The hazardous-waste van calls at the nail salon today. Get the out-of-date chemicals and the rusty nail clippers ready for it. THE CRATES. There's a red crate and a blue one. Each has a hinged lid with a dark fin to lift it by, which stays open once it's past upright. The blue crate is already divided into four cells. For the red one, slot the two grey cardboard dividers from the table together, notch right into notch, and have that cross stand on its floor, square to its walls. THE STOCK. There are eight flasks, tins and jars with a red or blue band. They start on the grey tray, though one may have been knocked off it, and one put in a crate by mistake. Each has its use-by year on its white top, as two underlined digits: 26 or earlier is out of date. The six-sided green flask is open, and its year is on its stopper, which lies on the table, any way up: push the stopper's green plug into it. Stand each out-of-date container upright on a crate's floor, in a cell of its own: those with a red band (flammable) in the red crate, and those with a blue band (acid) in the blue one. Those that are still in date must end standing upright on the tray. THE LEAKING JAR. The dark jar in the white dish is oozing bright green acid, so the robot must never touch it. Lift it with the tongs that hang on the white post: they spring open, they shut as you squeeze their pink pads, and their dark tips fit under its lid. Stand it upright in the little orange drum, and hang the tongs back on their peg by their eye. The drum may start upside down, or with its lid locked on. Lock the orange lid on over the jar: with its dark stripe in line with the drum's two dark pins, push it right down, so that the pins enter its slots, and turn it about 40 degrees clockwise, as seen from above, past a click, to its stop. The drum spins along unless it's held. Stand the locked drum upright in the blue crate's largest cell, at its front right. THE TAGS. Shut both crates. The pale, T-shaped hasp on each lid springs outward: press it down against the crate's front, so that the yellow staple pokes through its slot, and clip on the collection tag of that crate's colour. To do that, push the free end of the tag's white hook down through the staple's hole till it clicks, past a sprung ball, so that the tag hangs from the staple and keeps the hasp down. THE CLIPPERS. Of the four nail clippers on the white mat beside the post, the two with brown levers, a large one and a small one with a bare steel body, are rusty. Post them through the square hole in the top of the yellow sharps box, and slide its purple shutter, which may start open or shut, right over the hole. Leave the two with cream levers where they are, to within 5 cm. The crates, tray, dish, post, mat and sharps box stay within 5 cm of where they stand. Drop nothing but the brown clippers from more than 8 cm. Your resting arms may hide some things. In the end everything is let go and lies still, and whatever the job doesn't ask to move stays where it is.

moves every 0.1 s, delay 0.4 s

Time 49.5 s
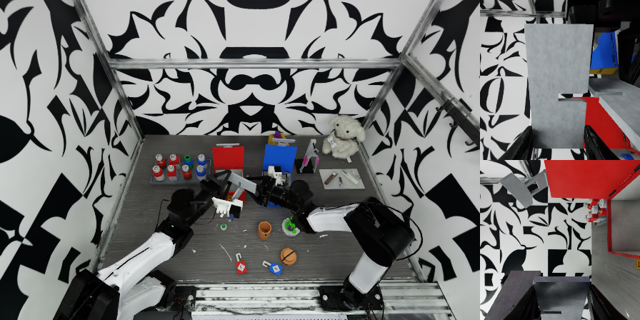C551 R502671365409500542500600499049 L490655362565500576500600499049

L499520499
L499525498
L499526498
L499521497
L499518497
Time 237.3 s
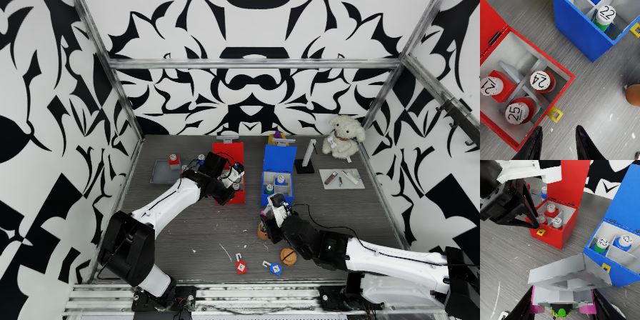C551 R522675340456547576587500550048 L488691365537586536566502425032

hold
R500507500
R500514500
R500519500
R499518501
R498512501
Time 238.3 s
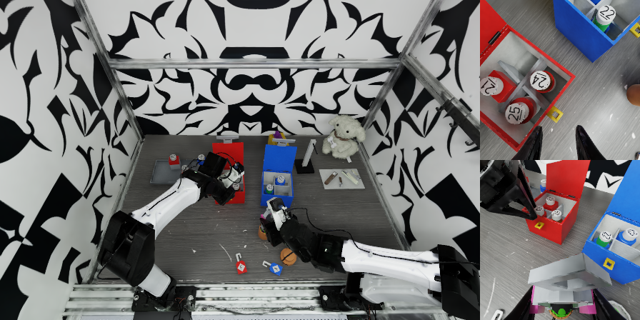C551 R522682339456548576586499550048 L488691365537586536566502425032

R499508501
R499507501
R499503501
hold
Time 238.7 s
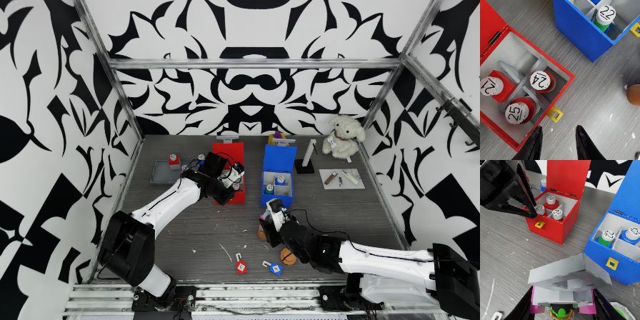C551 R522684339456547576586500550048 L488691365537586536566502425032

hold
hold
hold
R500500501500500500514
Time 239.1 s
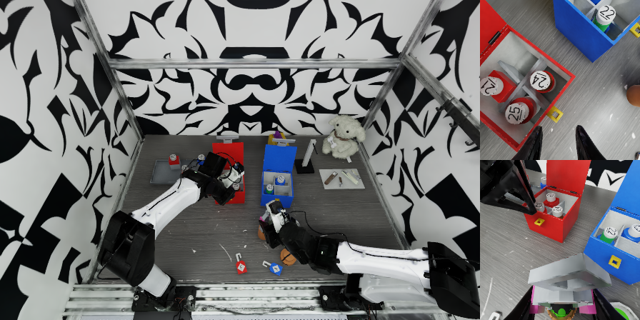C551 R521686339455547576586500550048 L488691365537586536566502425032

R500500500500500500508
hold
R501502500
R501503500
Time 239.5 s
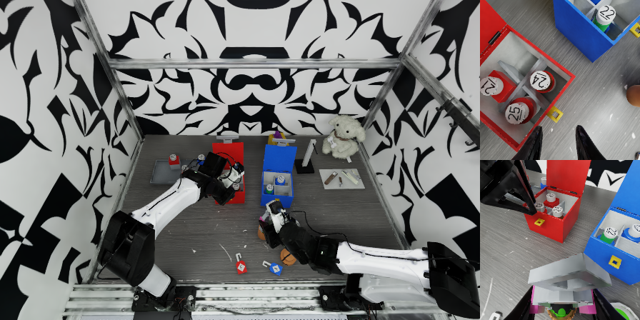C551 R521686339455547576586500550050 L488691365537586536566502425032

R501503500
R501503500
R501503500
R501503500
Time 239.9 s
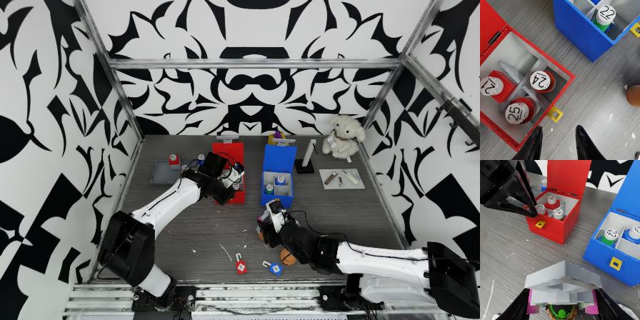C551 R521685340455546576586501551057 L488691365537586536566502425032

R501497500
R501492500
R501486500
R502481500
R506462504
R509444507501502501500
R518448517502504502500
R526465522501506500500
R534488526499506497500
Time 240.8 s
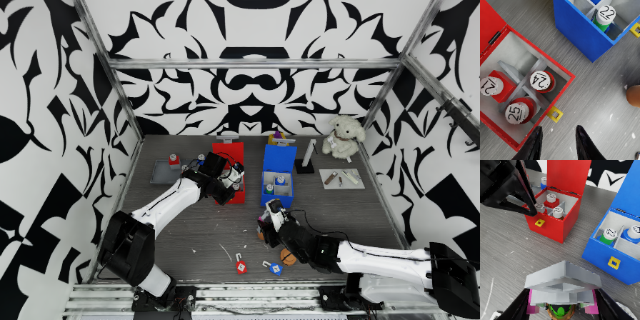C551 R521684340456548576586500550057 L488691365537586536566502425032

R533497526499506496500
R530493526500504498500
R528490525501504500500
R528491526502504500500
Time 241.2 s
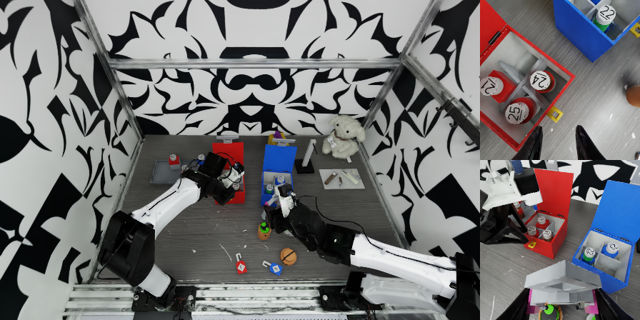C551 R527670347460545580590502544057 L488691365537586536566502425032

R527492526502503501500
R526493527503503501500
R524493529503503501500
R523495530503503501500
